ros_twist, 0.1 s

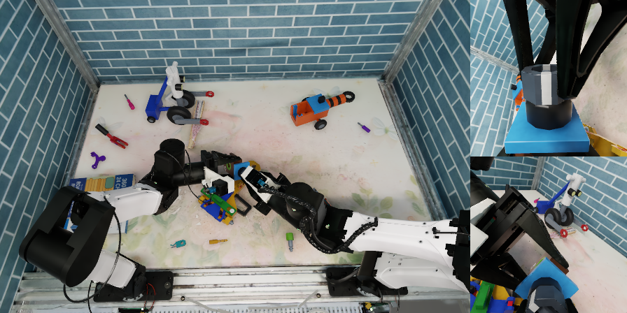R 231 -3 177, 72 65 -24, 69 -64 34, 28. L 273 30 147, 24 -94 -23, -62 3 -79, 48. Camera -100 31 833, 51 0 -86, -2 -100 -1

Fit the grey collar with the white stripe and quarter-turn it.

right_twist: {linear: {x: 0.000, y: 0.004, z: -0.002}, angular: {x: 0.00, y: 0.00, z: 0.00}}
right_gripper: {position: 0.014}
left_twist: {linear: {x: 0.008, y: 0.001, z: 0.013}, angular: {x: -0.04, y: -0.02, z: -0.03}}
left_gripper: {position: 0.034}
